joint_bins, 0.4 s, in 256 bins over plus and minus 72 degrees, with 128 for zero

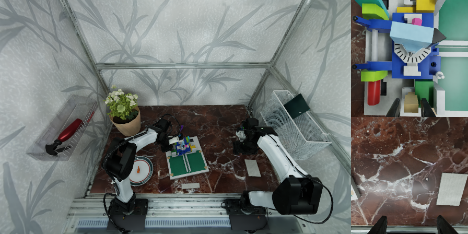R joints 1 76 64 -70 0 0, 244 -304 153, 14 0 -99, 0 -100 0, 60. L joints -26 104 68 -36 18 47, 320 83 69, 10 -42 -90, -97 -23 0, 25. Camera -125 54 902, 64 0 -77, 0 -100 -1

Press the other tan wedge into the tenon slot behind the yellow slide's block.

128 128 128 128 128 128 164 131 123 134 110 126 134 65
